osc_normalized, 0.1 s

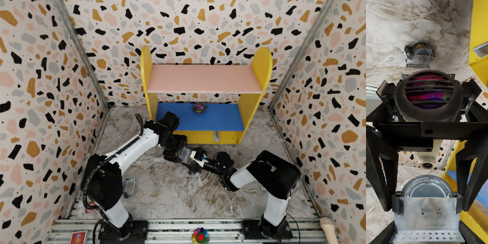R 288 35 135, 44 90 -8, 87 -40 29, 75. L 290 59 163, 5 -49 -87, 88 -39 27, 82. Camera -116 65 880, 64 -1 -77, -1 -100 1

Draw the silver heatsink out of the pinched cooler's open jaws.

[0.000, 0.000, 0.000, 0.000, 0.000, 0.000, -0.44, 0.000, 0.000, 0.000, 0.001, -0.003, 0.003, -0.55]
